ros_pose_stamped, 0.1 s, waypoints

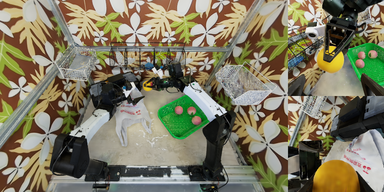R 426 38 317, 15 91 -39, 50 -41 -76, 56. L 392 91 318, 45 -89 -2, -84 -42 -33, 92. Camera -50 65 802, 63 0 -77, 0 -100 0
right_pose: {position: {x: 0.4258, y: 0.0385, z: 0.3168}, orientation: {x: -0.813, y: -0.178, z: -0.206, w: 0.515}}
right_gripper: {position: 0.0558}
left_pose: {position: {x: 0.3917, y: 0.0913, z: 0.3180}, orientation: {x: 0.535, y: -0.471, z: 0.651, w: 0.261}}
left_gripper: {position: 0.0922}

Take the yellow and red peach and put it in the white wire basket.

right_pose: {position: {x: 0.4255, y: 0.0386, z: 0.3170}, orientation: {x: -0.813, y: -0.178, z: -0.205, w: 0.515}}
right_gripper: {position: 0.0146}
left_pose: {position: {x: 0.4067, y: 0.0713, z: 0.3180}, orientation: {x: 0.542, y: -0.461, z: 0.655, w: 0.253}}
